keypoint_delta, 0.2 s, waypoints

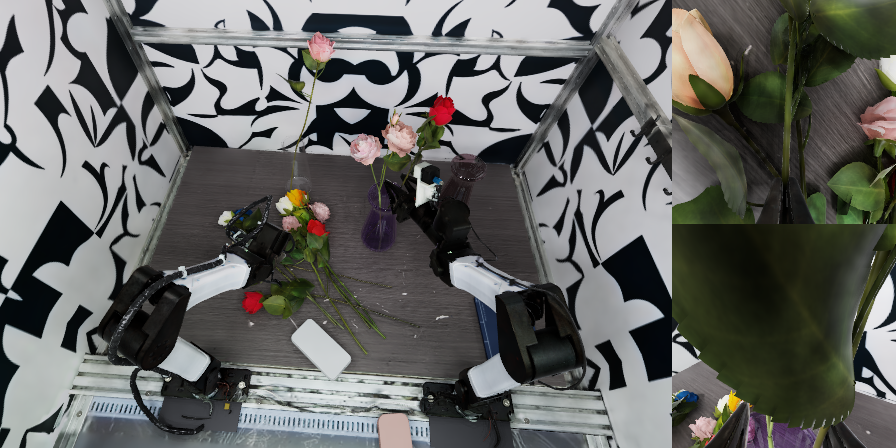R 150 670 548, -52 -2 85, 85 11 52, 46. L -187 888 457, -11 83 55, 69 -34 65, 2. Camera 928, 1 84 54, 100 -1 0

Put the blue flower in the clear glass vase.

R501500498496501498504502502 L500500500497501497503498503
